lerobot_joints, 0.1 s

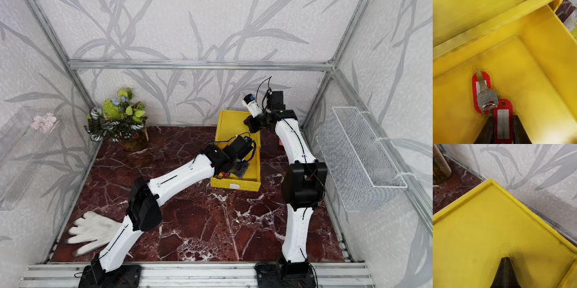R joints 4 122 118 -44 -28 -26, 555 -194 233, 56 50 -65, 65 -76 -3, 0. L joints -54 135 132 -52 -12 -16, 371 -153 170, 48 -34 -81, -58 -82 -1, 21. Camera -108 -49 898, 63 -1 -78, 0 -100 1
{"right_j1.pos": 4.2, "right_j2.pos": 122.1, "right_j3.pos": 118.3, "right_j4.pos": -44.5, "right_j5.pos": -28.3, "right_j6.pos": -25.6, "right_grip.pos": 0, "left_j1.pos": -54.1, "left_j2.pos": 134.6, "left_j3.pos": 131.7, "left_j4.pos": -52.4, "left_j5.pos": -11.7, "left_j6.pos": -15.6, "left_grip.pos": 23}

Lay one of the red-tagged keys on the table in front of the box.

{"right_j1.pos": 4.1, "right_j2.pos": 123.7, "right_j3.pos": 118.3, "right_j4.pos": -44.8, "right_j5.pos": -27.0, "right_j6.pos": -25.4, "right_grip.pos": 0, "left_j1.pos": -54.4, "left_j2.pos": 134.2, "left_j3.pos": 135.6, "left_j4.pos": -59.0, "left_j5.pos": -10.4, "left_j6.pos": -15.4, "left_grip.pos": 14}
